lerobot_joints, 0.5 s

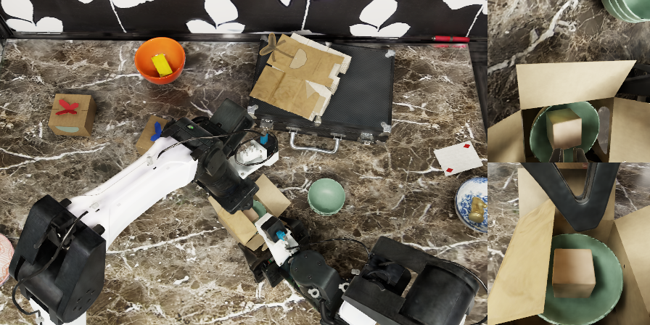R joints 54 112 18 72 12 5, 250 -16 23, 70 61 -38, 65 -76 0, 83. L joints -37 114 89 -56 20 9, 295 12 82, -10 -38 -92, -72 -61 33, 8. Camera -1 -3 939, 40 2 -92, 1 -100 -2
{"right_j1.pos": 54.0, "right_j2.pos": 111.7, "right_j3.pos": 17.9, "right_j4.pos": 71.6, "right_j5.pos": 11.9, "right_j6.pos": 4.8, "right_grip.pos": 90, "left_j1.pos": -36.6, "left_j2.pos": 113.9, "left_j3.pos": 88.9, "left_j4.pos": -55.8, "left_j5.pos": 20.5, "left_j6.pos": 9.3, "left_grip.pos": 8}

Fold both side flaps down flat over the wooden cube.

{"right_j1.pos": 53.7, "right_j2.pos": 111.9, "right_j3.pos": 17.7, "right_j4.pos": 72.2, "right_j5.pos": 11.6, "right_j6.pos": 4.5, "right_grip.pos": 86, "left_j1.pos": -37.1, "left_j2.pos": 115.8, "left_j3.pos": 90.4, "left_j4.pos": -61.2, "left_j5.pos": 20.0, "left_j6.pos": 10.3, "left_grip.pos": 8}
